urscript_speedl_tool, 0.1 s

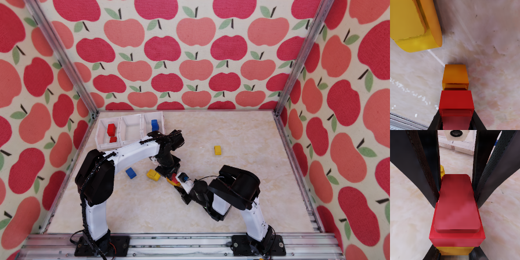R -86 855 379, -74 35 57, 61 0 79, 31. L -112 807 400, 14 98 -11, 60 0 80, 31. Camera 873, -1 77 64, 100 1 0

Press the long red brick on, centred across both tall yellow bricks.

speedl(in_tool([0.000, 0.000, 0.000, 0.00, 0.00, 0.00]), a=5) # right
rq_move(215) # right
speedl(in_tool([0.002, -0.001, 0.003, 0.00, 0.00, 0.00]), a=5) # left
rq_move(216) # left
